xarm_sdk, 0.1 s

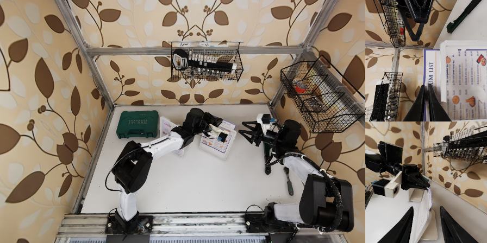R 346 -212 257, 51 86 -6, 86 -51 -2, 50. L 400 -114 243, 49 -83 -28, -26 17 -95, 8. Camera -125 62 885, 63 0 -77, -1 -100 -1
right.set_servo_cartesian([345.9, -211.6, 256.9, -161.8, -86.4, 41.4])
right.set_gripper_position(451)
left.set_servo_cartesian([400.3, -114.0, 242.5, -106.3, -7.4, -147.2])
left.set_gripper_position(75)

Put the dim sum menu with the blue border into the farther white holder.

right.set_servo_cartesian([345.8, -211.5, 257.0, -162.7, -86.4, 42.2])
right.set_gripper_position(449)
left.set_servo_cartesian([395.9, -113.5, 241.2, -105.0, -7.0, -147.5])
left.set_gripper_position(0)
